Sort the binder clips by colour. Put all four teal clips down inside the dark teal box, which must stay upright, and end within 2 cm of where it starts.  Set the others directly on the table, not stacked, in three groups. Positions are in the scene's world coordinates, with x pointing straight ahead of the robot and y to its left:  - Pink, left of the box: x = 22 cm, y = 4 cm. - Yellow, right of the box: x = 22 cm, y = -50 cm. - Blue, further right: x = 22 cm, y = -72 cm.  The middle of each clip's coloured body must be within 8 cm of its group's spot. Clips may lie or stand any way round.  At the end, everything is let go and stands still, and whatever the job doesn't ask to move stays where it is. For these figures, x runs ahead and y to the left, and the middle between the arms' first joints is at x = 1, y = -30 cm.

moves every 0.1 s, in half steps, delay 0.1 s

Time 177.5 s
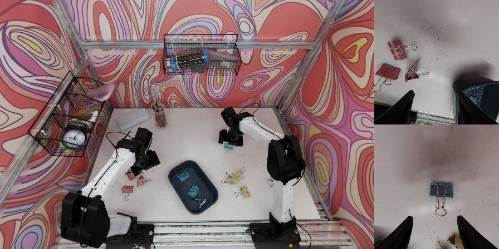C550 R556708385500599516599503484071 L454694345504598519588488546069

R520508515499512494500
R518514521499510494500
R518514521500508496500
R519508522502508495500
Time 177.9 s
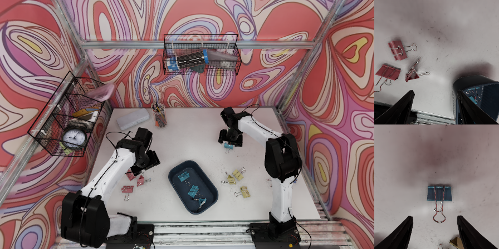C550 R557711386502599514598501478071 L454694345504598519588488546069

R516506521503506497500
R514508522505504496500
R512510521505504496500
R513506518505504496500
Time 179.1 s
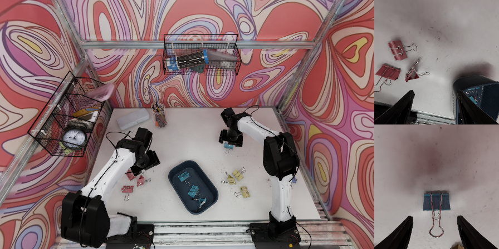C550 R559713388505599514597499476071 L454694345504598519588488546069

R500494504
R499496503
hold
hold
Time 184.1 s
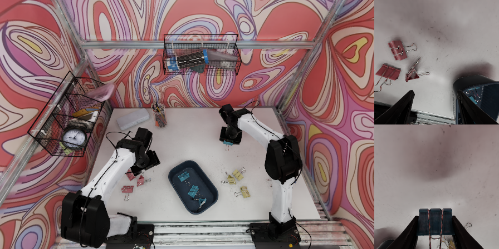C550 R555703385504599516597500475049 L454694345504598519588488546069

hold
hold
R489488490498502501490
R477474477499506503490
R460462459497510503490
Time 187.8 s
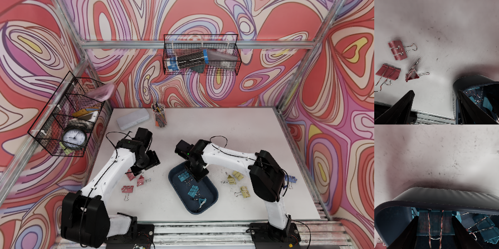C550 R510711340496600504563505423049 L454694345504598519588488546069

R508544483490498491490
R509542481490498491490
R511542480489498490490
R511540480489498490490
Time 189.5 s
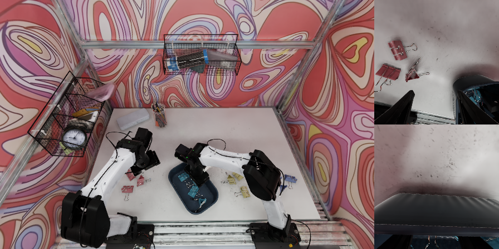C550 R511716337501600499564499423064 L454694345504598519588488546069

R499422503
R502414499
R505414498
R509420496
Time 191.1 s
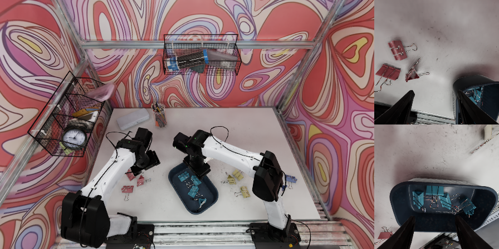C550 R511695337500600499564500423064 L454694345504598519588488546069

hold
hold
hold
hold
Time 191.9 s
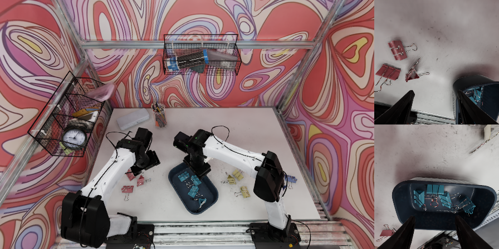C550 R511695337500600499564500423064 L454694345504598519588488546069

hold
hold
hold
hold
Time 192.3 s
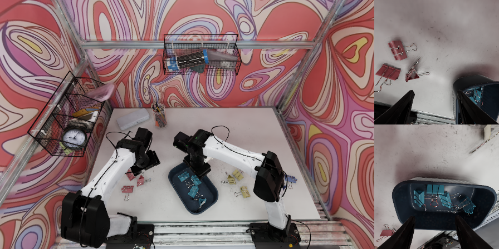C550 R511695337500600499564500423064 L454694345504598519588488546069

hold
hold
hold
hold
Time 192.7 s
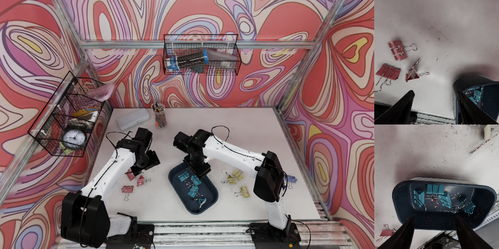C550 R511695337500600499564500423064 L454694345504598519588488546069

done
